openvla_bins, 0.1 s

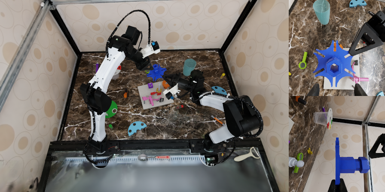R 117 -107 874, -85 -36 39, -21 -44 -87, 6. L 29 -169 818, 64 23 73, 26 83 -50, 49. Camera 923, -2 -47 -88

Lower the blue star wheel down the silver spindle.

128 128 128 128 128 128 0 128 128 128 128 128 128 132
